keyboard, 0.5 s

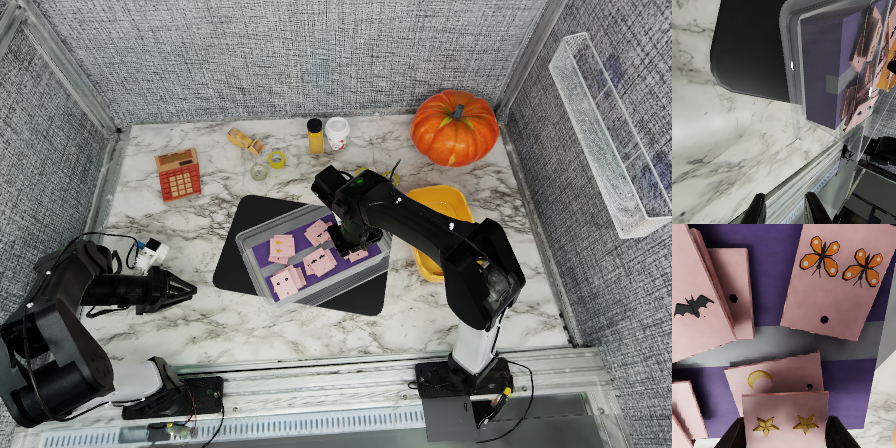R 43 798 376, 1 100 9, 91 -5 41, 43. L -309 788 261, 75 64 17, 62 -77 16, 24. Camera 889, 0 88 48, 100 0 0

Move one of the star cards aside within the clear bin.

R> f12 s1 x5
